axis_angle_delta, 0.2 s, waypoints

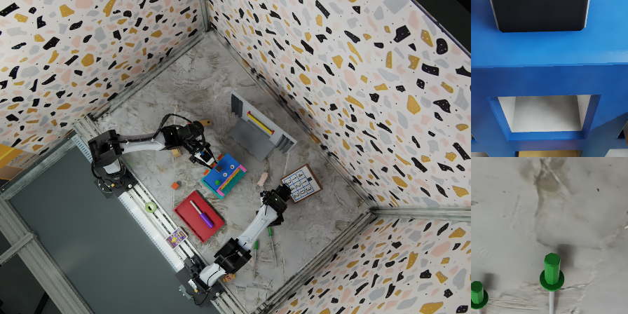R 359 -313 77, -21 -36 -91, 87 -50 -1, 35. L 338 27 143, 12 -90 -41, -99 -13 0, 25. Camera 289 -169 1508, 10 12 -99, 76 -65 0

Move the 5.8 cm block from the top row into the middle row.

right position: -0.1 0.0 0.0; rotation: 0.49 -0.73 -0.49 0.3; gripper: 3.6
left position: 0.1 0.0 0.1; rotation: 0.07 -0.98 0.16 0.3; gripper: 0.0
